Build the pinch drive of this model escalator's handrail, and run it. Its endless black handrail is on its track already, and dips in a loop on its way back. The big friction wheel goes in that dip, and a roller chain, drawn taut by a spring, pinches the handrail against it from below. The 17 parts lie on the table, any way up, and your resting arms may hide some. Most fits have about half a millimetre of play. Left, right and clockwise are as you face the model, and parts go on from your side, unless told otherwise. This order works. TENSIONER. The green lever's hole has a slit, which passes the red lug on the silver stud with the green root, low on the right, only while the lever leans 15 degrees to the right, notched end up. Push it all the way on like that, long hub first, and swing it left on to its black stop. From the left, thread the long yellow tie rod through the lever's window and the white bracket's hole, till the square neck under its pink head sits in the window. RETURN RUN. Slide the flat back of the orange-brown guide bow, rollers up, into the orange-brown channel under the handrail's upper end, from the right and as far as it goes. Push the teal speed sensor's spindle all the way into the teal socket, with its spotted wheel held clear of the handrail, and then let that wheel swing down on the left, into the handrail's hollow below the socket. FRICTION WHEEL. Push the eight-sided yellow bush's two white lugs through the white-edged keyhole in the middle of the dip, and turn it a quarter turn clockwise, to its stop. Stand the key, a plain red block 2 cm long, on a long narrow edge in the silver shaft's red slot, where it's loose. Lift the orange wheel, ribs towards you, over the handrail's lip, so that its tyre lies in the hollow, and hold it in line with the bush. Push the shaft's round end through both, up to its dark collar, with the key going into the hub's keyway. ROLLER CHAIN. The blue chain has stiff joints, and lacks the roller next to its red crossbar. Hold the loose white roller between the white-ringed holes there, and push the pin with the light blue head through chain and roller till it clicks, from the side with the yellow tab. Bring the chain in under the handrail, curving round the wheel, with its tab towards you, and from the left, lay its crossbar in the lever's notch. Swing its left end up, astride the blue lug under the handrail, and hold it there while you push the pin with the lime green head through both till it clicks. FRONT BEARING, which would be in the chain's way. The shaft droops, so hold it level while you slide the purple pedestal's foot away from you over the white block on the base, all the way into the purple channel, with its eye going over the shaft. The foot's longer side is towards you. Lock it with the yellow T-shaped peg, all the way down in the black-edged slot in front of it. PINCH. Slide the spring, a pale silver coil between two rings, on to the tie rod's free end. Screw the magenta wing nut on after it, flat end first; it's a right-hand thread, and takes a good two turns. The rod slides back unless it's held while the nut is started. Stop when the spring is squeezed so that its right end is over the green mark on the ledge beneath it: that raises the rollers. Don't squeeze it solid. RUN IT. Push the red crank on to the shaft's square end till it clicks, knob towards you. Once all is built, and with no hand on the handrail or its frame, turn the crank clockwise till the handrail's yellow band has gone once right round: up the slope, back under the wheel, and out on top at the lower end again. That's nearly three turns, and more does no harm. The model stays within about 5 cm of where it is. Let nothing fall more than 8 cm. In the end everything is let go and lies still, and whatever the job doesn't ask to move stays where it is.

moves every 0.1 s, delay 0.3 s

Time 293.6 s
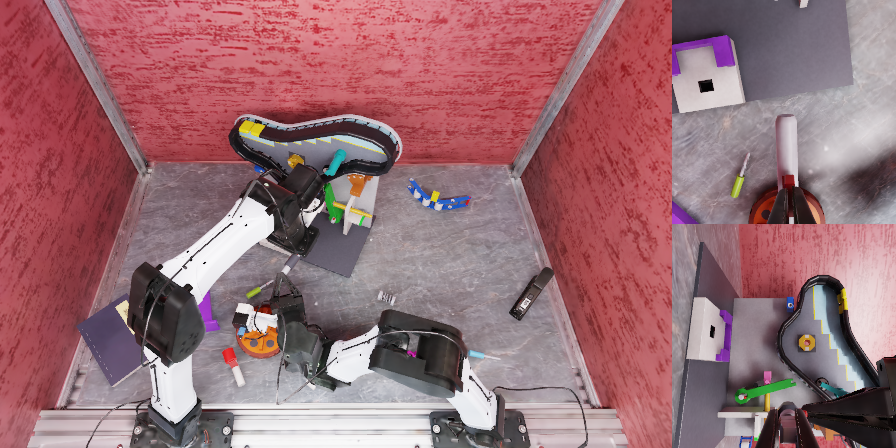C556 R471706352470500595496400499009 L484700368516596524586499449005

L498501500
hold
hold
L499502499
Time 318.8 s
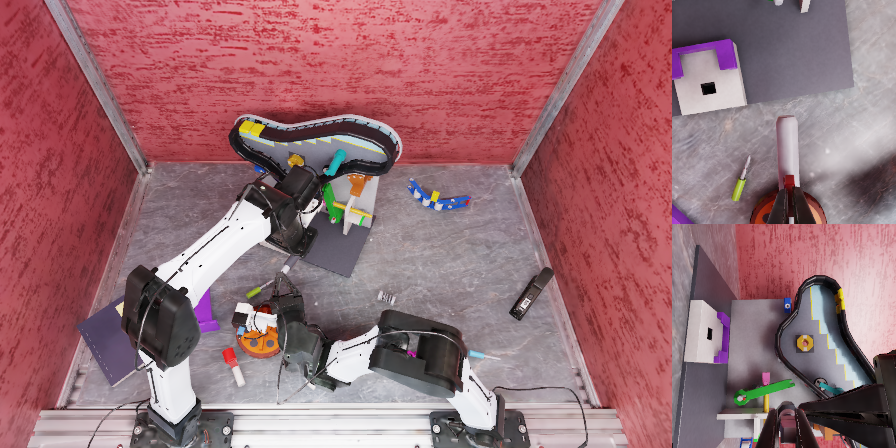C556 R471705351469499595497400498009 L483699368517595527586499449005

R501503501 L502495499
R501503500 L502495500
R501503500 L502495501
R501505500 L503495501
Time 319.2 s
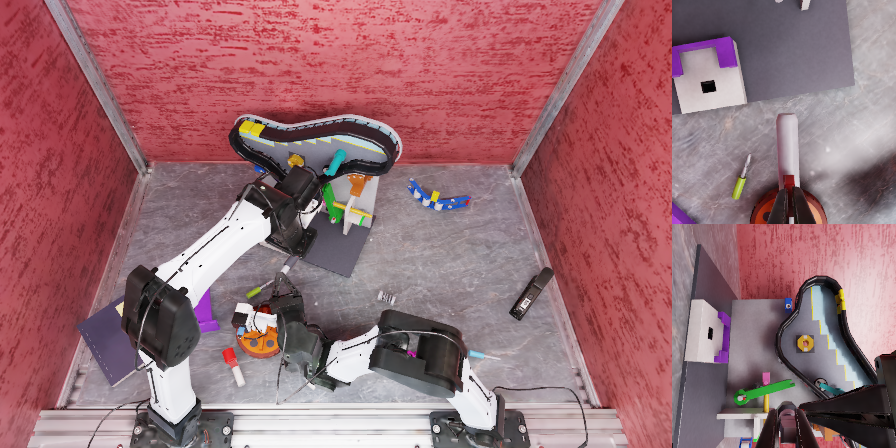C556 R471705351469500595497400499009 L483700368516595526586499449005

R501506501 L503495501
R501505500 L503495501
R501505500 L502495501
R501505500 L502495501
R501505500 L502495501
R501505500 L502495501
R501505500 L502495501
R501505500 L502496501
R500504500 L501496501
R500504499 L501498501
R500504500 L500499502
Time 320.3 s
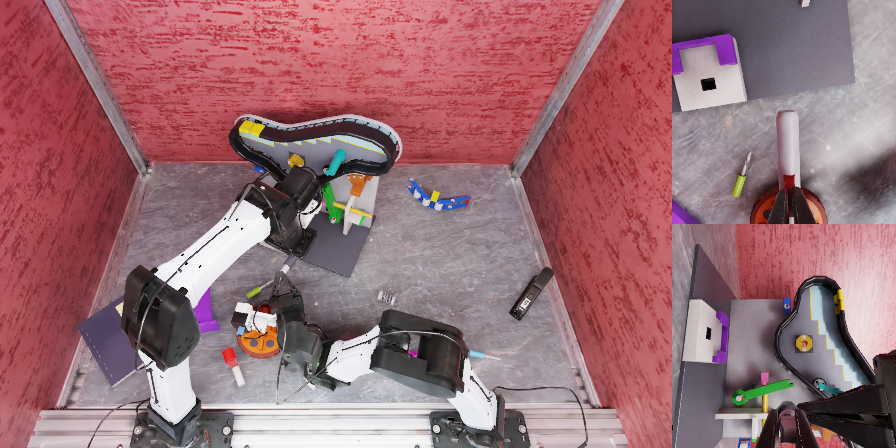C556 R471704351469500595497400498009 L483699367516595526586499449005

R500503500 L500501503
R500503500 L499501503
R500503499 L500501503
R500503500 L500501502
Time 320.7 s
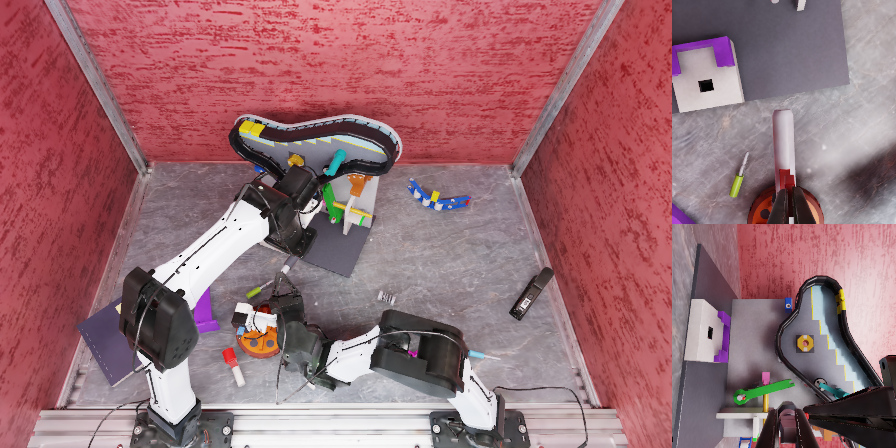C556 R471705351469500595496400499009 L483698367518595526586497449005

R500503500 L500501502
R500502500 L500501502
R500502500 L499501502
R500502500
R500502500
R500502500
R500502500
R500502500
R500502500
R500502500
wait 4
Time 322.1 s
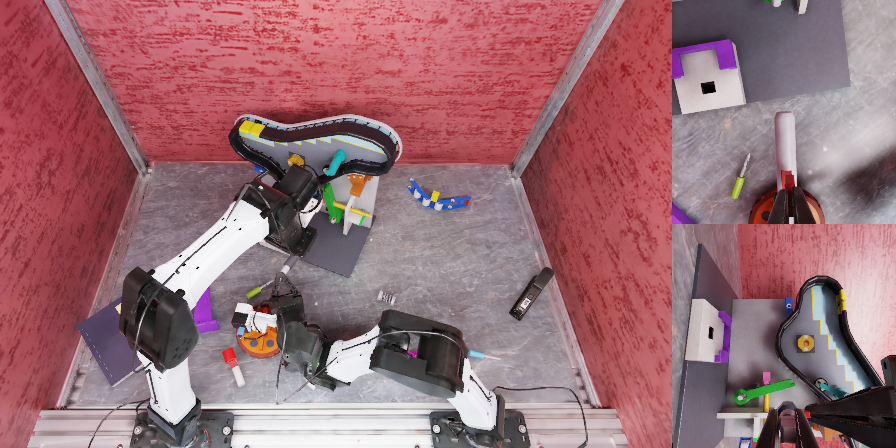C556 R471705351469500595496400499009 L483698368518595527586498449005

hold
L499502501
L497502502
L497503501
L497502501
L497503501
L497504500
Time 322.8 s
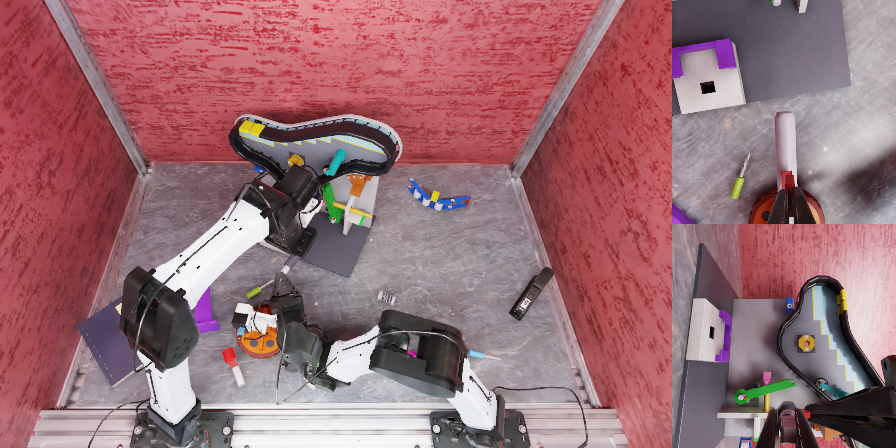C556 R471705351469500595496400499009 L483698368518595527586498449005

L497504499
L497505499
L497505498
L497505498
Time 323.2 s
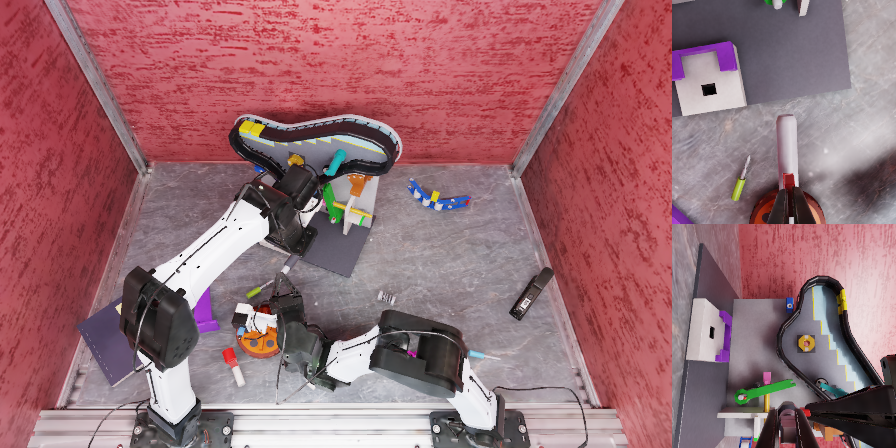C556 R471705351469500595496400499009 L483698368518594527586498449005

L496505497
L497505497
L498503498
hold
